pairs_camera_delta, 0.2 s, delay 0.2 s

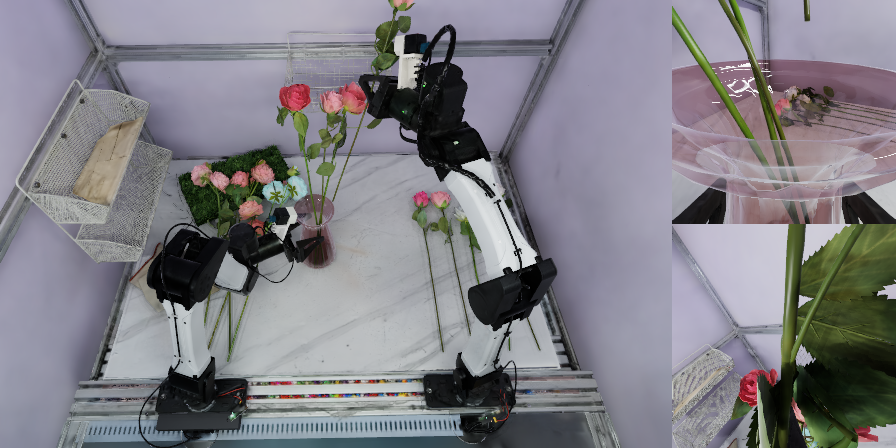R 58 -276 777, -66 -59 47, 69 -22 69, 1. L -59 11 1022, 90 -37 23, 43 74 -51, 74. Camera 994, -1 -56 -83

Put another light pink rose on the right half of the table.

R: position x=+25 y=+37 z=+38 rotation rx=-12.9 ry=+8.5 rz=-1.2 grip=-1 | L: grip=-8
